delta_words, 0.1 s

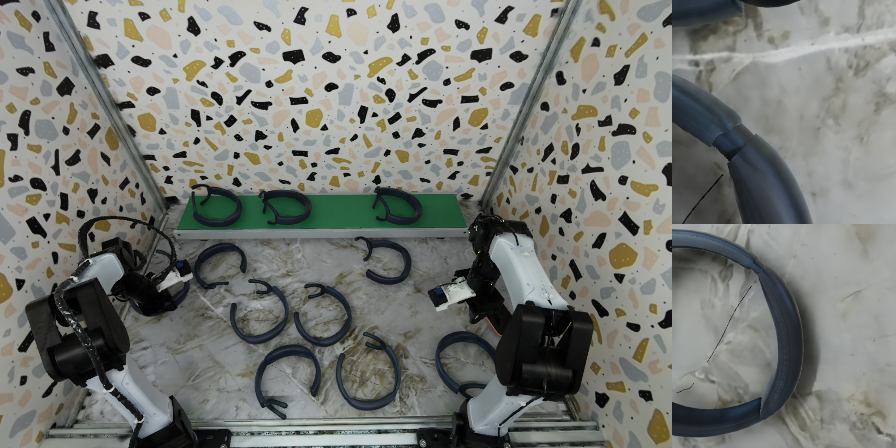R 313 733 397, -4 99 -14, -24 13 96, 54. L -445 818 460, 24 96 18, 65 -2 -76, 20. Camera 876, 0 74 68, 100 0 0

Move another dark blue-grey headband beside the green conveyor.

R right 4 up 5 near 12 tipnear 3 ccw 1 L left 2 down 10 away 4 tipaway 1 tipright 1 close 20
